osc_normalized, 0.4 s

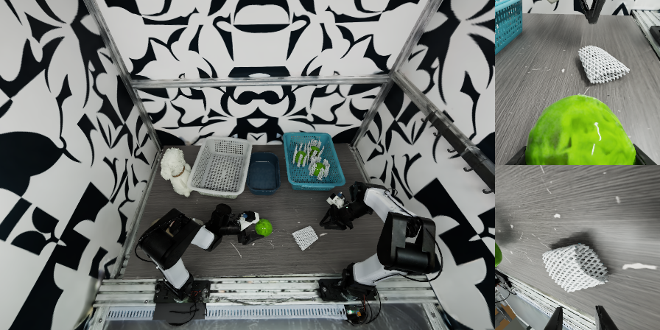R 219 -254 86, -7 59 -80, -22 -79 -57, 27. L 215 13 71, 12 -94 -31, -99 -13 1, 68. Camera -127 63 907, 63 0 -78, -1 -100 0

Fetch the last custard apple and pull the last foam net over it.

[0.025, -0.036, -0.112, 0.279, -0.013, 0.340, 0.41, 0.000, 0.000, 0.000, 0.000, 0.000, 0.000, -0.25]
